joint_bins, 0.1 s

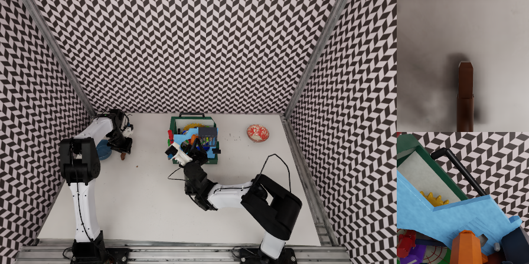R joints 54 100 46 56 54 -52, 363 -32 220, 100 1 0, 1 -63 78, 46. L joints 2 132 109 -62 1 15, 461 317 26, 5 -1 -100, -23 -97 0, 36. Camera -109 -52 870, 64 0 -77, 0 -100 0

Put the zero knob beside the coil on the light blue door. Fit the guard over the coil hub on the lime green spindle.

128 128 128 127 127 129 128 128 128 128 128 128 128 98
